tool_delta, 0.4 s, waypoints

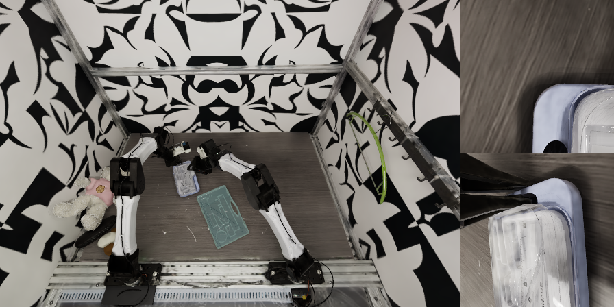R -190 835 566, -73 67 14, 68 71 17, 35. L -268 871 630, 46 88 13, 37 -6 -93, 8. Camera 889, 0 78 62, 100 0 0

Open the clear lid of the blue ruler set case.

R506471495510508494505 L496494502502497498492
